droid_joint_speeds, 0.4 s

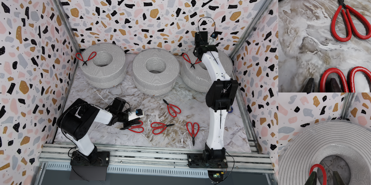R joints 5 133 128 -43 34 32, 596 -352 207, 59 -52 -61, -66 -76 1, 21. L joints -30 98 27 17 38 41, 221 59 13, 10 -77 -64, -99 -12 -1, 22. Camera -147 48 931, 52 1 -85, 2 -100 0

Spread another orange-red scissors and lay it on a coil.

[0.00, 0.00, -0.01, 0.00, 0.00, 0.00, 0.77, 0.00, 0.00, 0.00, 0.01, -0.01, 0.00, 0.77]
